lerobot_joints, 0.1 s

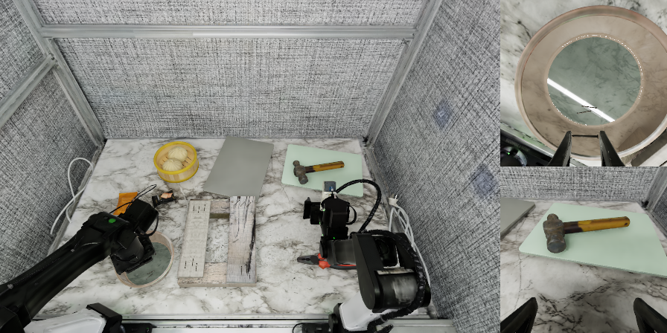R joints 3 89 22 42 5 2, 386 -307 74, 90 -7 -42, -6 -100 5, 92. L joints -23 68 46 -64 -7 -57, 177 250 83, 11 10 -99, 56 -83 -2, 23. Camera -131 -64 872, 64 0 -77, 0 -100 0
{"right_j1.pos": 2.7, "right_j2.pos": 89.3, "right_j3.pos": 22.1, "right_j4.pos": 42.1, "right_j5.pos": 5.1, "right_j6.pos": 1.5, "right_grip.pos": 100, "left_j1.pos": -23.4, "left_j2.pos": 67.6, "left_j3.pos": 45.8, "left_j4.pos": -64.2, "left_j5.pos": -6.9, "left_j6.pos": -57.5, "left_grip.pos": 25}

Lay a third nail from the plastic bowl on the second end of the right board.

{"right_j1.pos": 2.7, "right_j2.pos": 89.3, "right_j3.pos": 22.1, "right_j4.pos": 42.1, "right_j5.pos": 5.1, "right_j6.pos": 1.5, "right_grip.pos": 100, "left_j1.pos": -24.0, "left_j2.pos": 67.7, "left_j3.pos": 45.9, "left_j4.pos": -64.2, "left_j5.pos": -6.9, "left_j6.pos": -57.3, "left_grip.pos": 14}
